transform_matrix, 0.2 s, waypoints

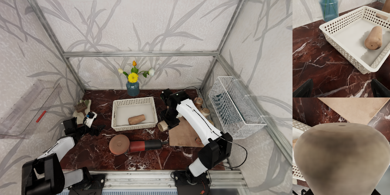R 250 -169 216, -2 15 -99, -87 -48 -5, 59. L 328 274 127, 68 -55 -48, -62 -78 1, 95. Camera -91 -45 878, 64 -1 -76, -4 -100 -1
right matrix: 0.487 -0.873 -0.022 0.250 -0.862 -0.485 0.149 -0.169 -0.141 -0.054 -0.989 0.216; gripper: 0.059
left matrix: 0.380 -0.623 0.684 0.328 -0.288 -0.782 -0.552 0.274 0.879 0.013 -0.477 0.127; gripper: 0.095

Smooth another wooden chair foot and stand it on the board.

right matrix: 0.519 -0.834 0.189 0.268 -0.853 -0.518 0.057 -0.196 0.051 -0.190 -0.980 0.222; gripper: 0.019
left matrix: 0.378 -0.624 0.684 0.328 -0.288 -0.782 -0.553 0.274 0.880 0.012 -0.475 0.127
